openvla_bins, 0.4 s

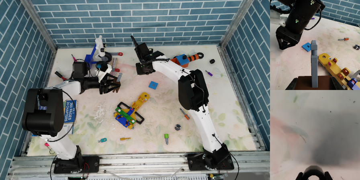R 49 -116 995, -11 8 99, 98 -17 13, 30. L -92 -39 839, 94 -3 33, 25 72 -65, 48. Camera 833, -1 -51 -86

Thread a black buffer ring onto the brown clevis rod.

109 127 78 117 79 100 41 128 128 128 128 128 128 94
